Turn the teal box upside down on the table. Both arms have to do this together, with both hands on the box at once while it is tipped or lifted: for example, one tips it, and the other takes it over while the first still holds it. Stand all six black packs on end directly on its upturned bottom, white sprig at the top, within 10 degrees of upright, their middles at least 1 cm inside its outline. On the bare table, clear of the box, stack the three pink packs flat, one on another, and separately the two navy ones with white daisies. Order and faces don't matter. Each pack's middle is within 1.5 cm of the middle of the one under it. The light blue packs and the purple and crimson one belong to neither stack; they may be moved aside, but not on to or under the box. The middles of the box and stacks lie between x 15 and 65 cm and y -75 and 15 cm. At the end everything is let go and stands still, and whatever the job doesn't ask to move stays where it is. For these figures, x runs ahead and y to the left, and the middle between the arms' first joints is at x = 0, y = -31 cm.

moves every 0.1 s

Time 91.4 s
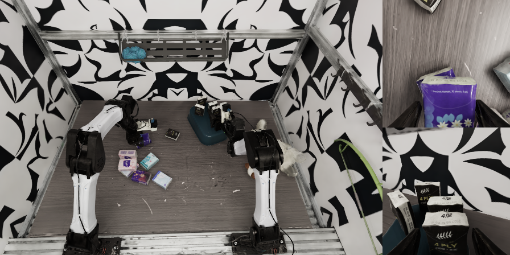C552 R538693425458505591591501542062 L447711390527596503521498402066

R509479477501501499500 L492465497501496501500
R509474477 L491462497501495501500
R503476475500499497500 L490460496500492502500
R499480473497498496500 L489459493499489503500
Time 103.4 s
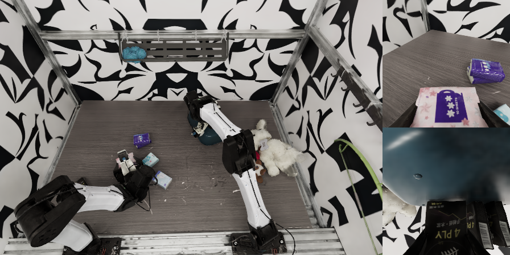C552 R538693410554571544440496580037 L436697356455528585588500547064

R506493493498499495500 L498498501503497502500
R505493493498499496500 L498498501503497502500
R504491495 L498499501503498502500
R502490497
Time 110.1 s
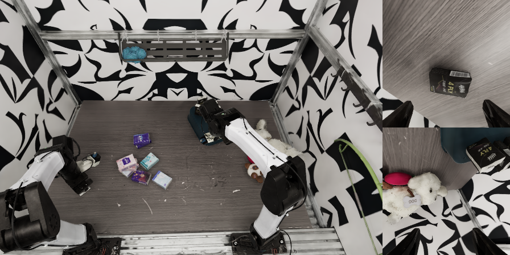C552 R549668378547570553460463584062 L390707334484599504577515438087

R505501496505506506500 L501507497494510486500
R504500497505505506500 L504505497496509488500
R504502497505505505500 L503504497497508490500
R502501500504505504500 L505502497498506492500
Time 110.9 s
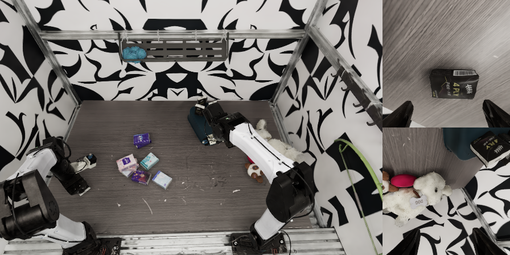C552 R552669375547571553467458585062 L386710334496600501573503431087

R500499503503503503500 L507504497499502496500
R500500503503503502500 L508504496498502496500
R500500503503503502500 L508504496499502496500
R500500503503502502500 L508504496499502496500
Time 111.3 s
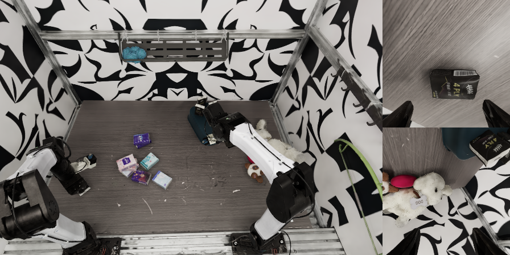C552 R552669375547570554468457584062 L386710334496600501573503431087

R500500503502502502500 L508503496499502496500
L507503496498501496500
L505503496499501497500
L504502497
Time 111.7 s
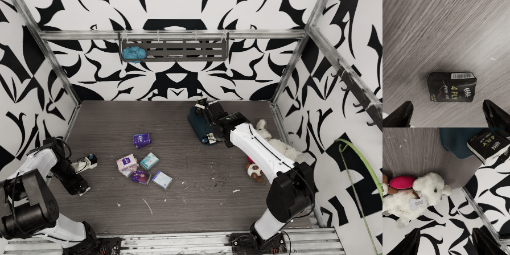C552 R552669375547570554470455584062 L387711334498600501572502430087

L503501497
hold
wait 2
L499505502
L499511505499501500500
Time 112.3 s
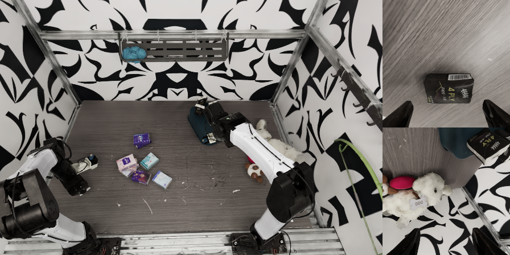C552 R552669375546570554470455584062 L388711333500600500572500430087

L499516505
L499519506
L500515504
L500511504503501502500
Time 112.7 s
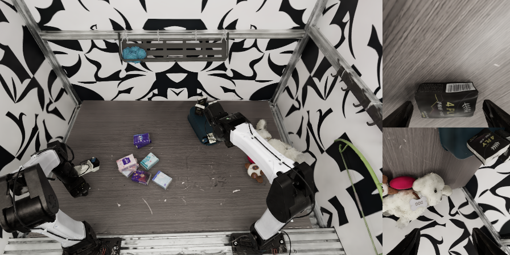C552 R552669375546570554470455584062 L388716333501600497571497430087

L499507504503501502495
L499504504503501502495
L498502505503501502491
L499501505503501502494
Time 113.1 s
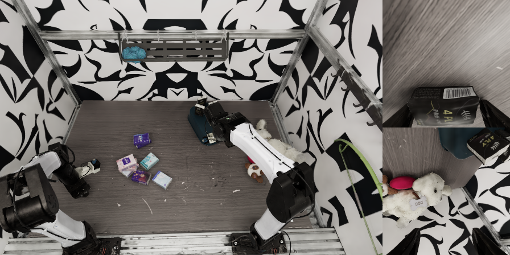C552 R552669375546570554470455584062 L389718332501600498571498430078

L498500505502501501493
L499500504502501501495
L499500504502501501490
L500500504502501501490
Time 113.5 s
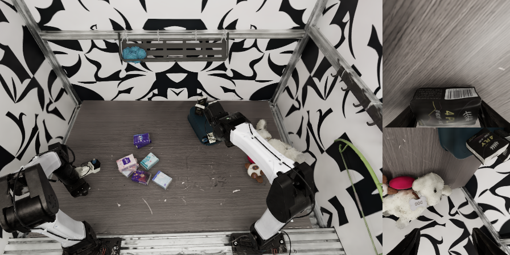C552 R552669375546570554470455584062 L388718333500600499571499430069

L499500503502500501490
L500499502501500501490
L500499501501500501490
L500499500500500500490
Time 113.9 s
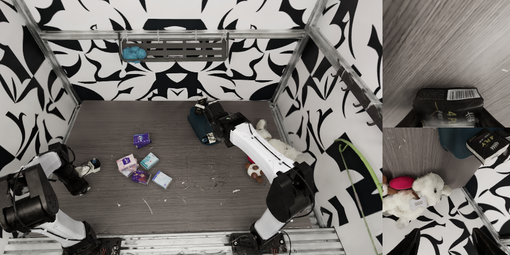C552 R552669375546570554470455584062 L388719333500600500571500429054

L500499499500500500490
L500499500500500500490
L500499499500500500495
L500499500500500500495
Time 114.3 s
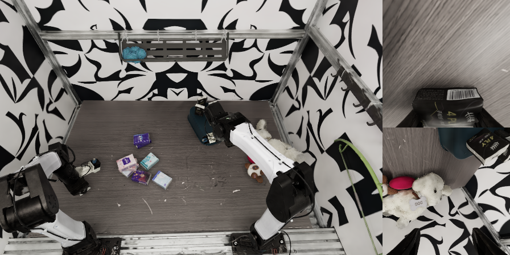C552 R552669375546570554470455584062 L388719333500600500571500429053

L501494497500499500495
L502490495500498500505
L506481495500493500500
L510475495499488500500
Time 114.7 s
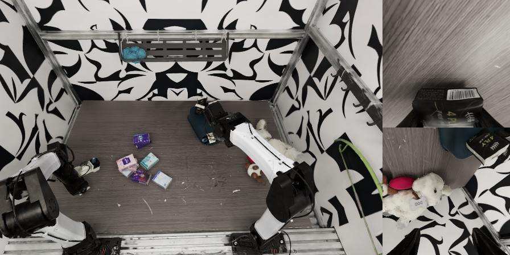C552 R552669375546570554470455584062 L389716333499600501572501431053

L517477501499481499500
L520479508499476500500
L522487513499471500500
L522492513499470500500
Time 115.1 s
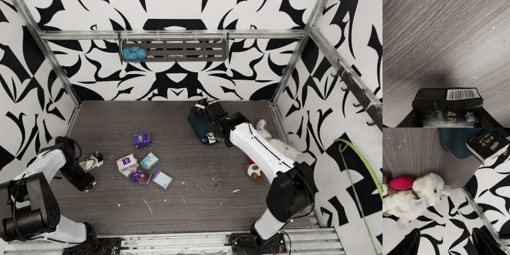C552 R552669375546570554470455584062 L396711334500600500581501442053

L514496510499474500500
L510500509499476500500
L508504509499478500500
L508505510500481500500
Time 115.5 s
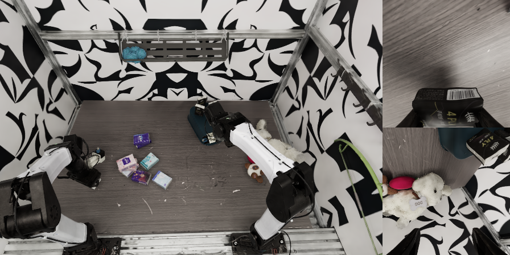C552 R552669375546570554470455584062 L401711336500600499593500462053

L506504510500485501500
L504505509501487501500
L502507508501488501500
L501507507501491501500
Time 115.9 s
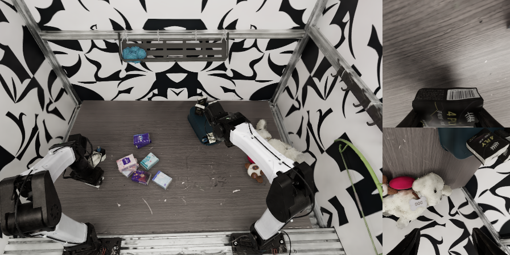C552 R552669375546570554470455584062 L403712337500600499596500472053

L500509504500493501500
L499511501499496500500
L499511500499497500500
L498509501
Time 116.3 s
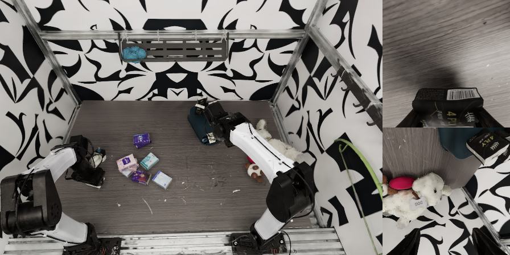C552 R552669375546570554470455584062 L404714337500600499597500475053

L499506503
L499504504
L499504503
L498504503
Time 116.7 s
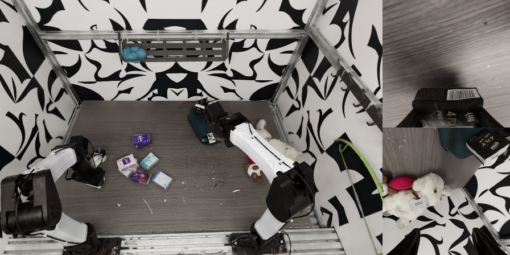C552 R552669375546570554470455584062 L404714337500600499597500475053

L498504502
L499503502
L499501502
L499500502
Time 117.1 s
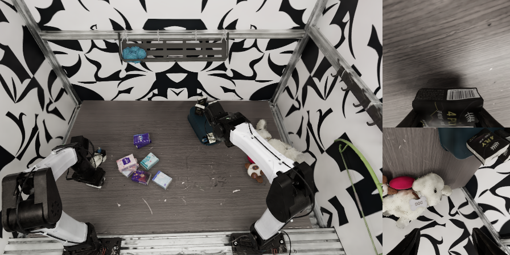C552 R552669375546570554470455584062 L404715337500600499597500476053

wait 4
L499501502501499501500
L498504504
L498508505502498502500
L497512504502497502500
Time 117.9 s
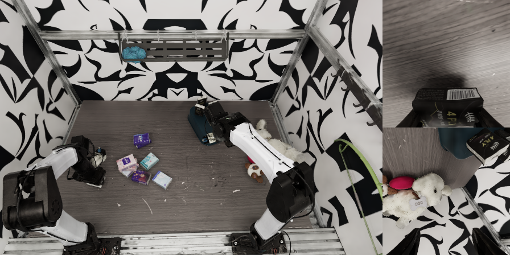C552 R552669375546570554470455584062 L404716339500600500597500478053

L498512499502497502500
L500511493501497502500
L500508493500498502525
L499504495500499502525
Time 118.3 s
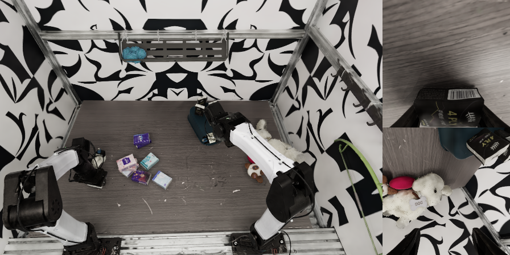C552 R552669375546570554470455584062 L403718339498600502598502481069

L500504495499500501515
L502504493
L502505493
L502505493
L502500491
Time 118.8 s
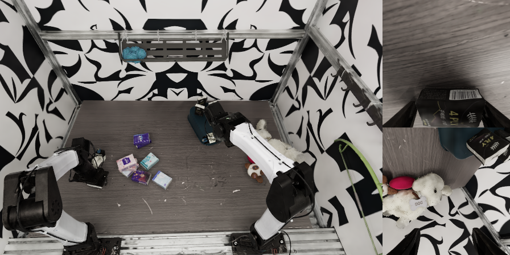C552 R552669375546570554470455584062 L403718339498600503598503481077

L503496488
L503489487
L502482488
L501474492499503501500
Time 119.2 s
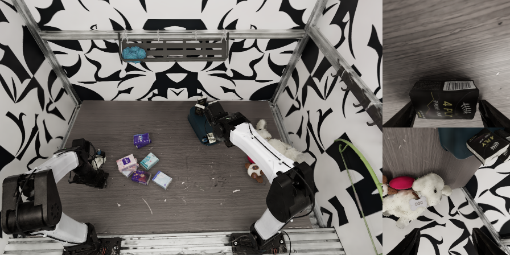C552 R552669375546570554470455584062 L404717336498600501598502481077

L500468496500505501500
L498464501501513502500
L497463502501520503500
L497467500500526504500
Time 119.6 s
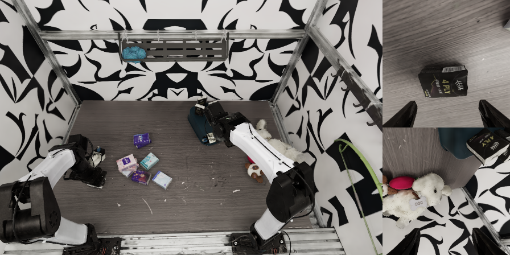C552 R552669375546570554470455584062 L404710336497600502596503474077

L498470498499529504500
L498472498498530505500
L498472499499531505500
L498472499499532505500
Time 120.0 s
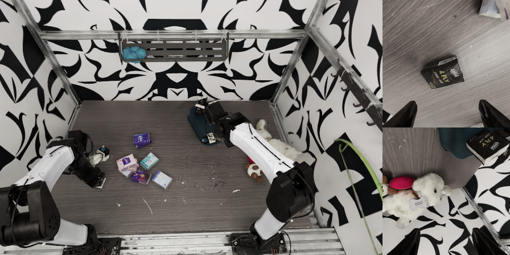C552 R552669375546570554470455584062 L404703336494600501584505446077

L498472499499532504500
L498472499499532504495
L499473500499532504495
L500477501499532504500
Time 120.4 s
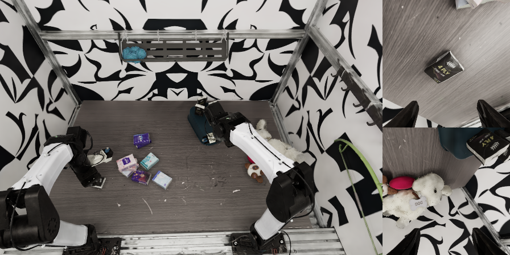C552 R552669375546570554470455584062 L404698336492600501565506424073

L501481503499532504500
L500490505499531504500
L499497508498531505500
L499502507498531505500
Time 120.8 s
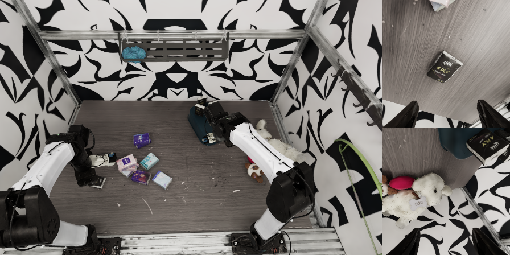C552 R552669375546570554470455584062 L405697337489599502544506410072

L498506506498531505500
L498509505498531504500
L498511502497531504500
L498512503497532504500
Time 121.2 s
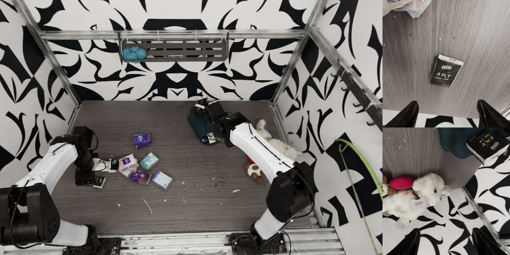C552 R552669375546570554470455584062 L405700338486599503513504401072

L499512503497532504500
L499514505497530504500
L499515506498526504500
L498512506498520503500
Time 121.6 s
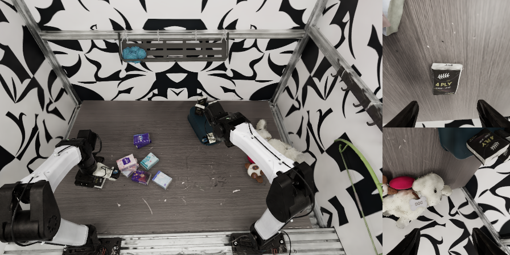C552 R552669375546570554470455584062 L405705338484599503489501401072

L498510504500513502500
L499507503500508502500
L499508501500506501500
L499505501500504501500
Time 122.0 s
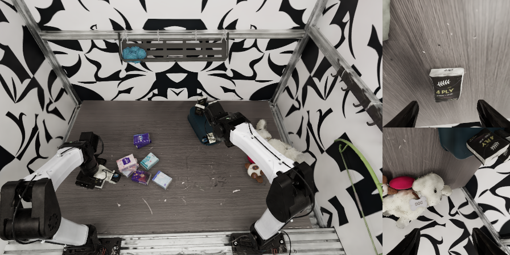C552 R552669375546570554470455584062 L405708338483598504480501402072

L499505499500503501500
L499505497
L499506495
L499503497
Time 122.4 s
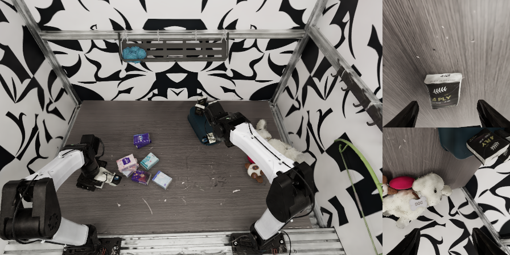C552 R552669375546570554470455584062 L405711337483598504479500402072

hold
L498497502
L499497501
L499497501
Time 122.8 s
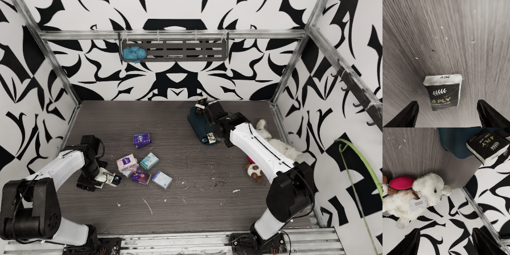C552 R552669375546570554470455584062 L405711337483598504479500402072

L499497500
L499497500
L499497500
L500497500
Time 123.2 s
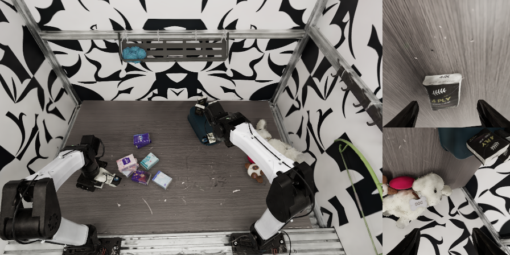C552 R552669375546570554470455584062 L404711337482598504477500403072

L500497500
hold
hold
hold
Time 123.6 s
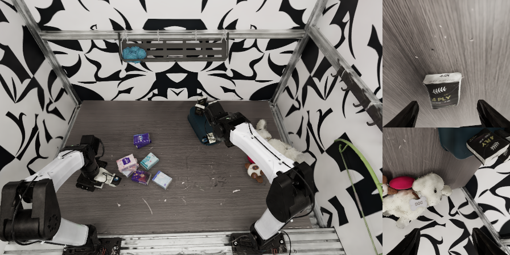C552 R552669375546570554470455584062 L404711337482598505477500403072

hold
hold
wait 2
L500499502
L499500503500498500500
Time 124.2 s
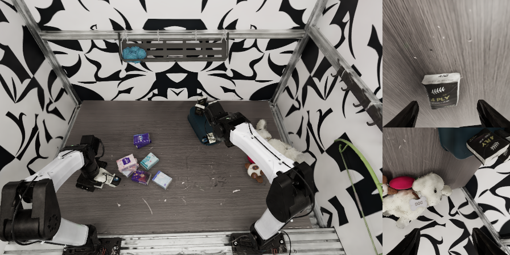C552 R552669375546570554470455584062 L404711337482598504477500403072

L499501505500496500500
L498508508500495500500
L498515509499493500500
L498521506499494500500
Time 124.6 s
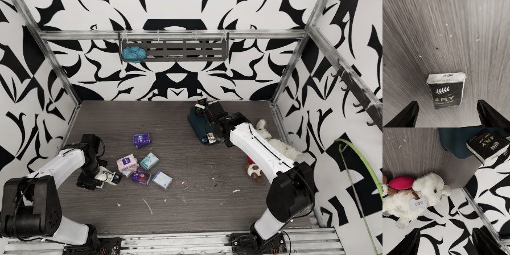C552 R552669375546570554470455584062 L404712339482598503480499402072

L498520506500495500500
L498517504501497500500
L498517499
L498517495499498500495
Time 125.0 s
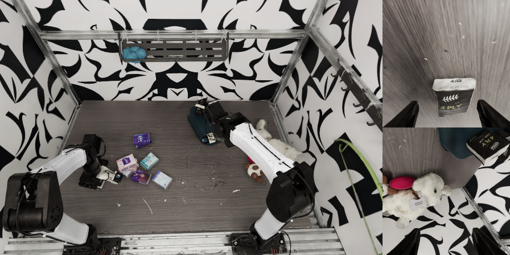C552 R552669375546570554470455584062 L404714341482598505481501402072

L498516494499498500495
L498513494499498500491
L498511495499498500493
L498510496499498500492
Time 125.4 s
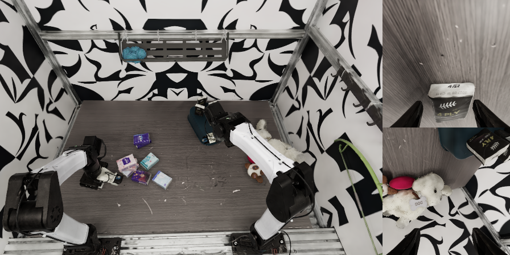C552 R552669375546570554470455584062 L404716340482598505481501402062

L498509496
L498509495498498500490
L498509495498498500490
L498508496498498500490
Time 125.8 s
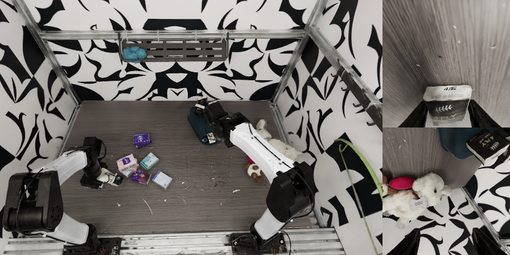C552 R552669375546570554470455584062 L404717339482598504481501402048

L499506498499498500490
L500504499499499500490
L500502499500499500490
L500501499500499500490
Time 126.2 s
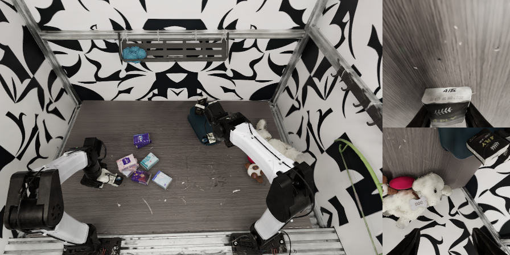C552 R552669375546570554470455584062 L404718339482598504483501402038

L500501499499500500490
L500500499499500500495
L500500499499500500495
L500497497499500500495
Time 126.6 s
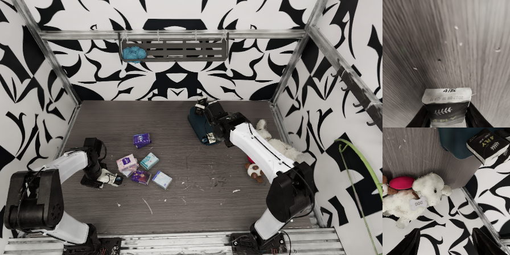C552 R552669375546570554470455584062 L404718339482598504483501401038

L500494496499500500505
L500487493
L501480491
L505467486500500498500
L509457486501500497500
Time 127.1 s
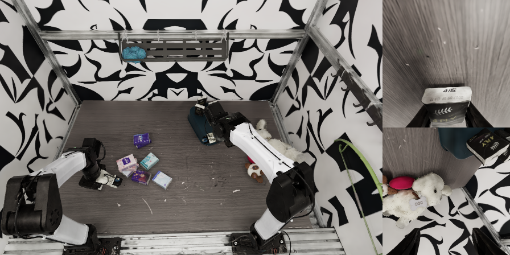C552 R552669375546570554470455584062 L404716336482598502483499401038

L521444490502499494500
L533438491502498491500
L547440499501497487500
L555443505499496484500
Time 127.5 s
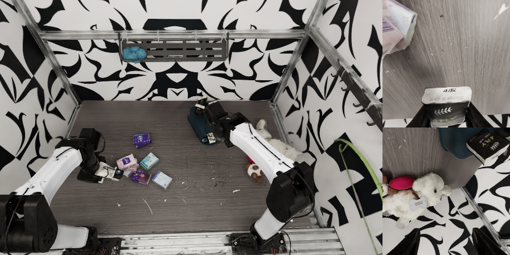C552 R552669375546570554470455584062 L412696337488599507485506401038

L553456509498495484500
L548467510497495485500
L544476507496495486500
L535481505497496488500
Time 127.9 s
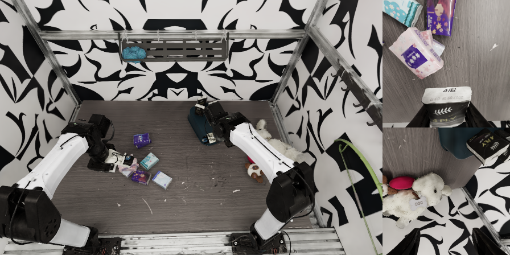C552 R552669375546570554470455584062 L426687343500600507489507401038

L537481509499496488500
L540481512500496488500
L545479517501497487500
L539481514501498488500
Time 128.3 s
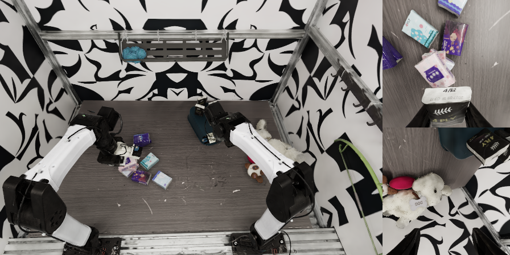C552 R552669375546570554470455584062 L434683347507600507493507401038

L539482514501497487500
L541483515501497487500
L547482519501497486500
L541484516502498487500
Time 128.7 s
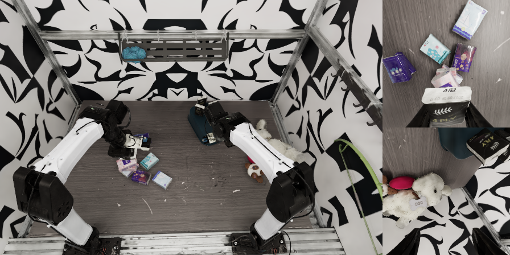C552 R552669375546570554470455584062 L446680354517598508497508400038

L541484517502497486500
L543484518502497485500
L549482524503497484500
L544484520504498485500
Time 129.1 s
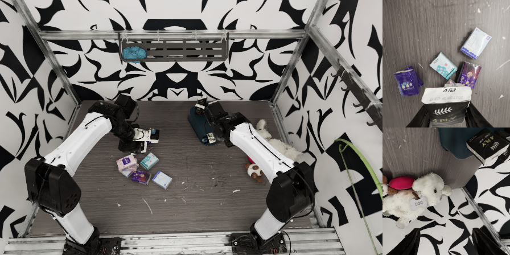C552 R552669375546570554470455584062 L454678358525597508502508400038

L544485521504498484500
L545484522504498483500
L551483528505497482500
L543484522505499485500
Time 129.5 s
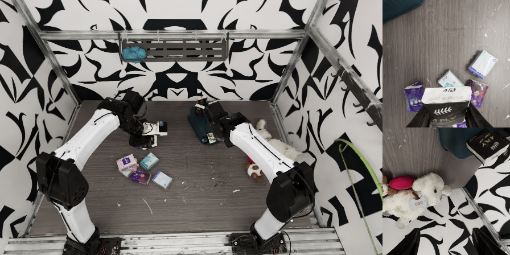C552 R552669375546570554470455584062 L465677364534593510507508401038

L543484522505498484500
L545483523505498482500
L548483527506498481500
L552484529506498479500
